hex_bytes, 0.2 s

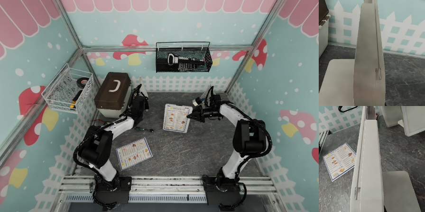R 188 685 470, -94 33 4, 14 28 95, 12. L -115 679 599, 2 37 93, 98 -17 5, 12. Camera 881, 0 78 62, 100 0 0

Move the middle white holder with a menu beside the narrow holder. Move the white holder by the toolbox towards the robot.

8498AC7E96947B986CFFF7E98697C36CD7838CCFFF
